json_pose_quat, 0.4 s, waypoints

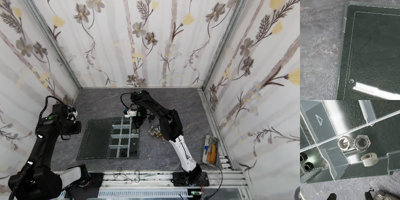R 299 4 99, -32 19 -93, 86 -36 -37, 28. L 238 365 162, 32 5 -95, 16 -99 0, 20. Camera -130 -74 887, 64 0 -77, -1 -100 0
{"right": {"position": [0.299, 0.004, 0.099], "rotation": [0.172, -0.819, -0.540, 0.082], "gripper": 0.028}, "left": {"position": [0.238, 0.365, 0.162], "rotation": [0.013, -0.983, -0.079, -0.164], "gripper": 0.020}}

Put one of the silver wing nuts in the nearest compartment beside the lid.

{"right": {"position": [0.322, -0.052, 0.112], "rotation": [0.093, -0.939, -0.323, 0.072]}}
